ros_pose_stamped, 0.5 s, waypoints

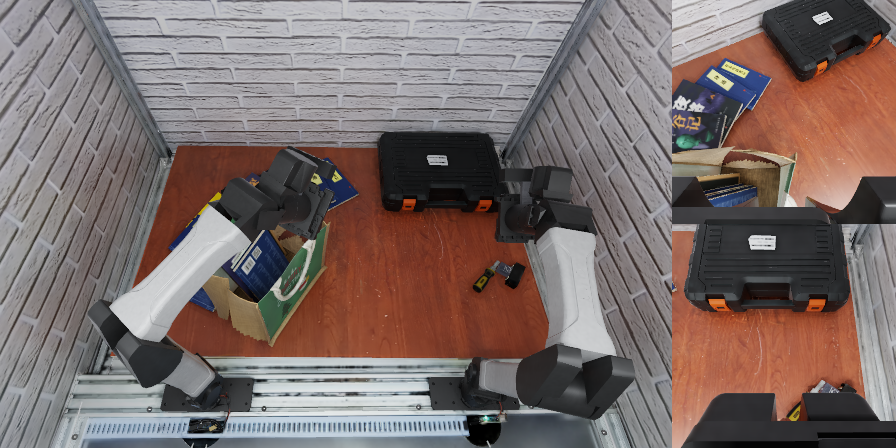R 300 -356 218, 58 -1 -82, -1 -100 0, 0. L 290 72 282, 55 -35 -75, -51 -86 2, 45. Camera -118 25 928, 54 -1 -84, -1 -100 1
right_pose: {position: {x: 0.3001, y: -0.3565, z: 0.2183}, orientation: {x: 0.953, y: -0.004, z: 0.302, w: 0.003}}
right_gripper: {position: 0.0000}
left_pose: {position: {x: 0.2899, y: 0.0723, z: 0.2824}, orientation: {x: 0.904, y: -0.247, z: 0.335, w: 0.103}}
left_gripper: {position: 0.0449}

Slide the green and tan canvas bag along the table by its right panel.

right_pose: {position: {x: 0.3001, y: -0.3564, z: 0.2185}, orientation: {x: 0.953, y: -0.004, z: 0.301, w: 0.002}}
left_pose: {position: {x: 0.2960, y: 0.0549, z: 0.2780}, orientation: {x: 0.905, y: -0.230, z: 0.348, w: 0.087}}
left_gripper: {position: 0.0446}
